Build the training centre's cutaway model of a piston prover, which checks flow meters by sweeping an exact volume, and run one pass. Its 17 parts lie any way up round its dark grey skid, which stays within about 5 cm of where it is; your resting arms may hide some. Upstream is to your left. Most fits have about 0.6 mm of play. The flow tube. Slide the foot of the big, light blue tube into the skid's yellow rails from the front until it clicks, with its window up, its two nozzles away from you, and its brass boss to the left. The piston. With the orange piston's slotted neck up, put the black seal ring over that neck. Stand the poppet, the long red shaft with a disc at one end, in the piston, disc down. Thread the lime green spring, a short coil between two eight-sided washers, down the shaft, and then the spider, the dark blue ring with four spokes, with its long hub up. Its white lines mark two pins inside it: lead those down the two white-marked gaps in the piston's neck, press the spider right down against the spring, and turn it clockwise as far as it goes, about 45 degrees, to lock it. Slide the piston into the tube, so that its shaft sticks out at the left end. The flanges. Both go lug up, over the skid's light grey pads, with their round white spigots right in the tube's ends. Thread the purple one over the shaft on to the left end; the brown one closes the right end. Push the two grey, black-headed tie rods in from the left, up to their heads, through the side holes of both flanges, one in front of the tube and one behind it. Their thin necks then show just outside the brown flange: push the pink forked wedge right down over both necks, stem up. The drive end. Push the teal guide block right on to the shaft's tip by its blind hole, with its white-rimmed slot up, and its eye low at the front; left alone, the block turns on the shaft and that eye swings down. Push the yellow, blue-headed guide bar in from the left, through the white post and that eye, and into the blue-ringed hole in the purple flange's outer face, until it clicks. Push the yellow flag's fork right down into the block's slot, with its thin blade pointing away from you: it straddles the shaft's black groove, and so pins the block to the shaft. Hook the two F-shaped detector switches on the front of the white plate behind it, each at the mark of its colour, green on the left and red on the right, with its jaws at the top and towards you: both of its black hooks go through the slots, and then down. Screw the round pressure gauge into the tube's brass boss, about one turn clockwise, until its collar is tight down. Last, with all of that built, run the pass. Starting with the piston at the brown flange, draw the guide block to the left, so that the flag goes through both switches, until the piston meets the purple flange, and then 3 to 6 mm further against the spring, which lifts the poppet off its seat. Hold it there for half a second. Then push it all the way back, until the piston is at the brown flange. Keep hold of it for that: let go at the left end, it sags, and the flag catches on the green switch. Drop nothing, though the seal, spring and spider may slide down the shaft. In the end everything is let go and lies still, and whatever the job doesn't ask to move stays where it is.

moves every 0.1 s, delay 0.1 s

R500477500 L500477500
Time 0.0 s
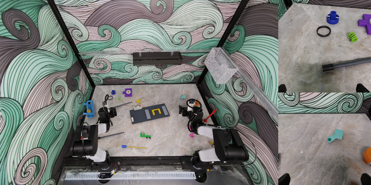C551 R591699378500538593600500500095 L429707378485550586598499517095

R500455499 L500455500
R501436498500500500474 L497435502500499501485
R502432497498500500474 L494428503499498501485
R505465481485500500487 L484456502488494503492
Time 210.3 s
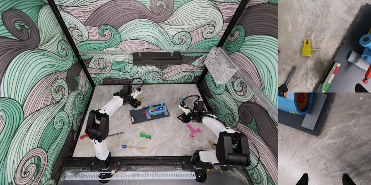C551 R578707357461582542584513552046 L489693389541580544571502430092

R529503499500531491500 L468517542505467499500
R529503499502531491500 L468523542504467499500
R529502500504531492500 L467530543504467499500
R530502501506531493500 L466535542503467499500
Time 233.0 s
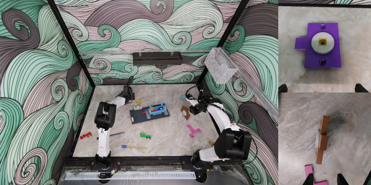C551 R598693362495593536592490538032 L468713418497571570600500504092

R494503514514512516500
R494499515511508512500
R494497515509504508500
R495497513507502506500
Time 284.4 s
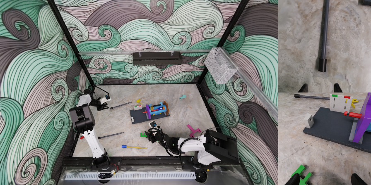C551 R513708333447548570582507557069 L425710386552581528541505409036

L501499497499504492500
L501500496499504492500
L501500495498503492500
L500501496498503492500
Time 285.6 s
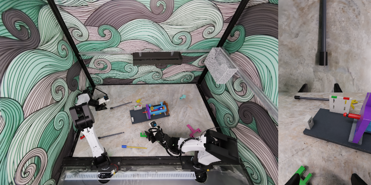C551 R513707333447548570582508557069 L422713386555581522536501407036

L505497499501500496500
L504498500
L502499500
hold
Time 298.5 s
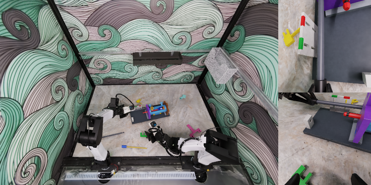C551 R513708333447548570582507557069 L475711373558571540521534408015

L509497504
L509498504
L509498504
L509498504
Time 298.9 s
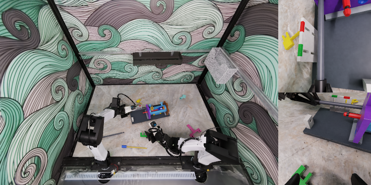C551 R513708333447548570582507557069 L478711373558571540521534408015

L509497504
L510497504
L509498504
L509498504
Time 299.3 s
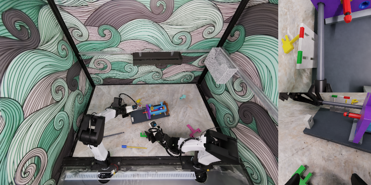C551 R513708333447548570582507557069 L481711374558571540521534408015

L509498504
L509498504
L510498504
L510498504
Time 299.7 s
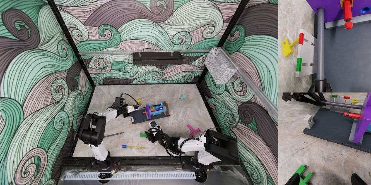C551 R513708333447548570582507557069 L483711375558571540521534408015

L509498504
L509498504
L510498504
L509498504
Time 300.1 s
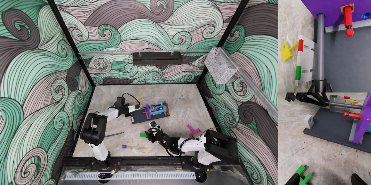C551 R513708333447548570582507557069 L486711375558571540521534408015

L509498504
L509498504
L509498504
L510498504
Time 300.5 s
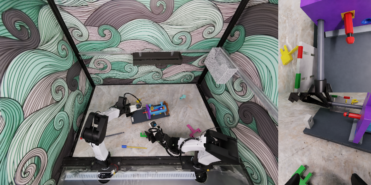C551 R513708333447548570582507557069 L488711376558571540520534408015

L510498504
L510498504
L510498504
L510498504
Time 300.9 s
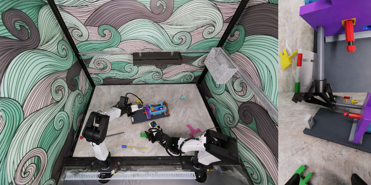C551 R513708333447548570582507557069 L491711376558571540520534408015

L509499504
L510499504
L510499504
L509499504
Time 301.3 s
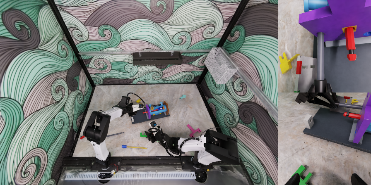C551 R513708333447548570582507557069 L493711377558571540520534408015

L509499504
L510499504
L509499504
L509500504
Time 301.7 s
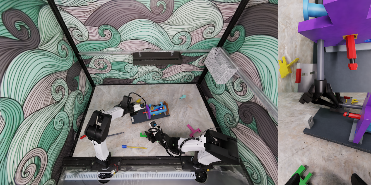C551 R513708333447548570582507557069 L496711377558571540520535408015

L509500505
L507500505
L505500504
L502500503
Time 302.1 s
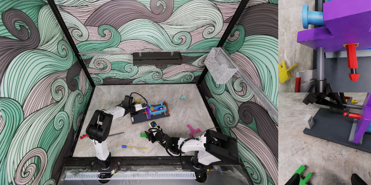C551 R513708333447548570582507557069 L498711378558571539520534408015

L501500503
L501500503
L501500503
L500500503
L499500502
L498500502
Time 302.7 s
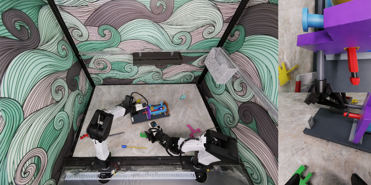C551 R513708333447548570582507557069 L499711378558571539520534408015

L498500502
L498500502
L498500501
hold
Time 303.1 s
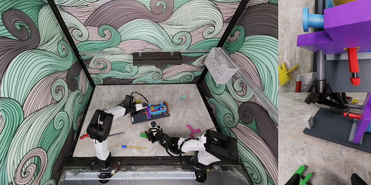C551 R513708333447548570582507557069 L499711378558571539520534408015

R511481507499497501460
R522461514499495502460
R529444520498492504460
R528442517497488503469
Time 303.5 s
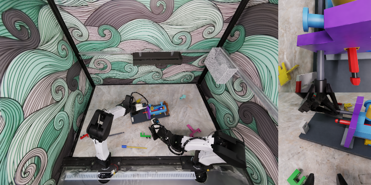C551 R518700338446546571582511556025 L499711378558571539520534408015

R525453514494483499479
R525463510492480497500
R524467509490478497500
R522466508490477499500
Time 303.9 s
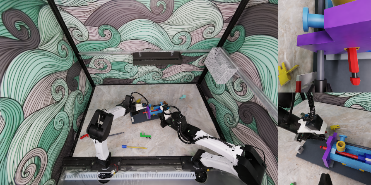C551 R530679350440542568579516559000 L499711378558571539520534408015

R521466510490475501500
R520468512490473503500
R518481511489473504500
R514490508490472505500
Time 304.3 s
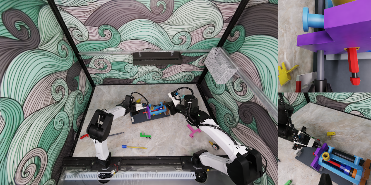C551 R542664363432545558571521567000 L499711378558571539520534408015

R511495504490473506500
R510505505491474507500
R510513505492476508500
R510520505493477509500
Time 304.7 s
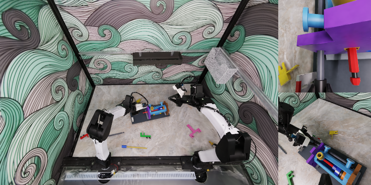C551 R549664372421546541557530576000 L499711378558571539520534408015

R508527502494480509500
R506529500495482509500
R504530498496484509500
R500516495498487508500
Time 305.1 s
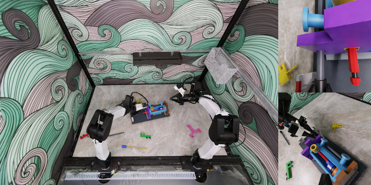C551 R555675378414545525544538581000 L499711378558571539520534408015

R500518495498489508500
R500520495498490508500
R502528498497490508500
R503534498496491508500
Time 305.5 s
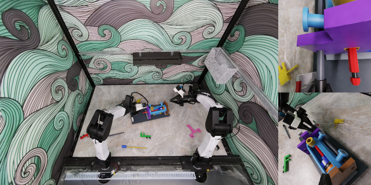C551 R557685380411543517535540585000 L499711378558571539520534408015

R502533497496492508500
R499517494498494507500
R498511494498495507500
R498509495498496507500
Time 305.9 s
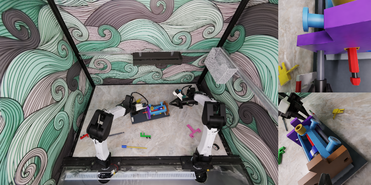C551 R559697381410542510530542586000 L499711378558571539520534408015

R497506495497497507500
R498511494495497507500
R497509493495498507500
R497509493495498507500
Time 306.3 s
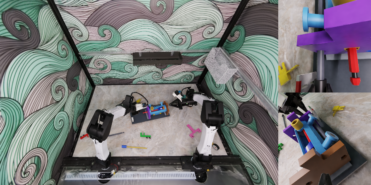C551 R559702382409541508527542587000 L499711378558571539520534408015

R497505493495499507500
R497503493496499507500
R497502493496499507500
R497504494495499507500
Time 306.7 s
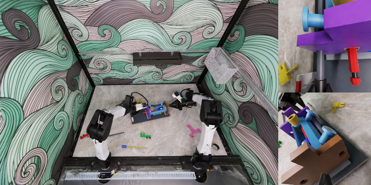C551 R559705382409540507525542587000 L499711378558571539520534408015

R497505494495499506500
R497505494495499506500
R496502494495499506500
R497499494495500506500
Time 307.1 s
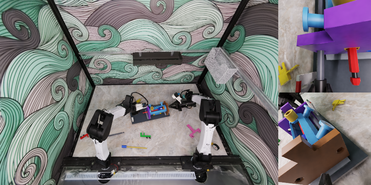C551 R560709382409540506524542587000 L499711378558572539520534408015

R497497494495500506500
R496496494495500506500
R496496494495500506500
R496496494495500506500
R496495494495500506500
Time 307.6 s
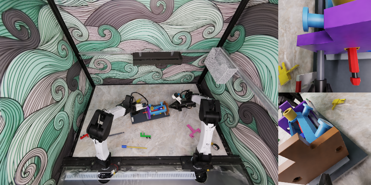C551 R560709382408540506524542587000 L499711379558572539520534408015

R497496494495500505500
R498496496496500504500
R499497497498500503500
R499498499
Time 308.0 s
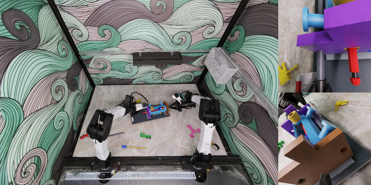C551 R559709381407536504522546586000 L499711379558572539520534408015

hold
hold
hold
hold
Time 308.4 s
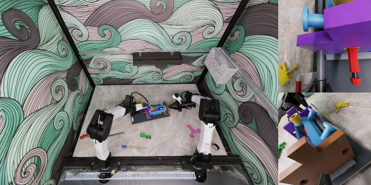C551 R559708381406535504521547586000 L499711379558572539520534408015

R497502499 L501500500
R494502498 L502500499
R491503498 L503499499
R490502497500499500500 L503499500499500501490
R490499499 L503499500
R490497499 L503499500499499501490
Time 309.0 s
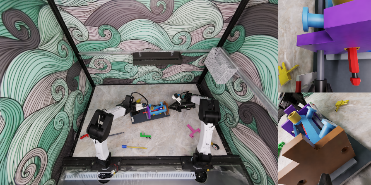C551 R558710380406535504521548585000 L499711379558572539520535408015

R491497499 L504498501
R492497498 L504498501
R492495498 L503498501
R493494499 L502499501
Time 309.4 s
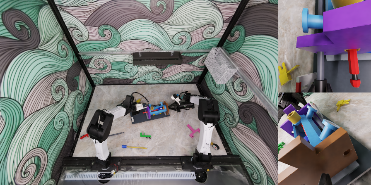C551 R556710380406535503521548585000 L499711379557572540520535408015

R495493500 L502498501
R496492500 L502499501
R496492500 L501499501
R496491500 L501499501
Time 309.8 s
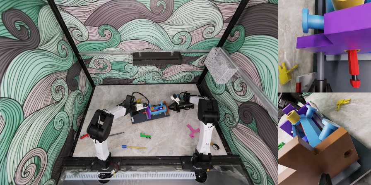C551 R556711380406535503521549585000 L500711378556573539520534408015

R496491500 L501499502
R497492500 L501499502
R498495500 L501499502
R498499499 L502499502
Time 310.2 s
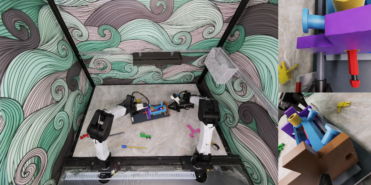C551 R555709380406535504521547586000 L499711378556573539520534408015

R499501498 L502499501
R499501498 L502500501
R499501498 L502500501
R499501498 L502499501
R499501499 L502499501
R499501499
hold
R499501499
hold
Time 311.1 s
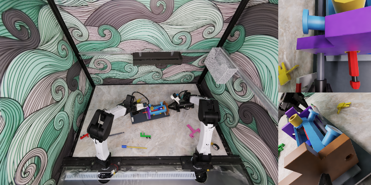C551 R555709380406535504521547586000 L500711379556573539520534408015

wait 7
L503499500500500501490
L506500499
L507500500
L507500500500501501490
L507500501
L508500501
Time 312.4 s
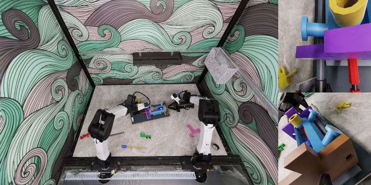C551 R555709380406535504521547586000 L502711379556573539520534408015

L506500500
L506500500
L506500501
L505500501
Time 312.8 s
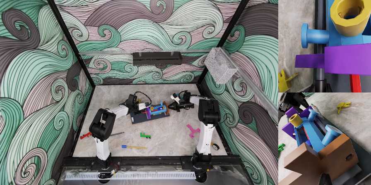C551 R555709380406535504521547586000 L504711380556573539519534408015

L503500500
hold
hold
hold
